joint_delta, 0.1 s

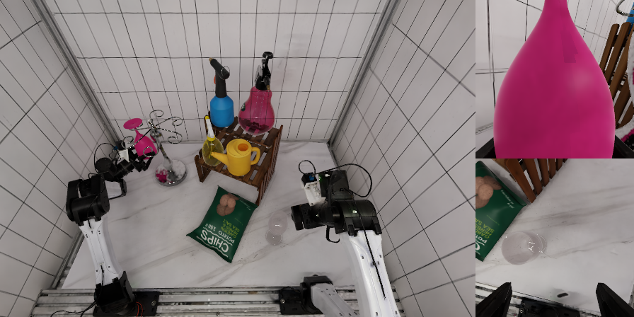R joints 2 55 72 -79 -5 -9, 198 -280 242, 45 10 -89, 21 -98 -1, 87. L joints 18 139 79 69 59 -17, 569 340 132, 75 -66 9, -66 -73 16, 81. Camera -126 -59 887, 65 -1 -76, -1 -100 0

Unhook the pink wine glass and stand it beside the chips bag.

R500500500500500500501 L509490541428523578481
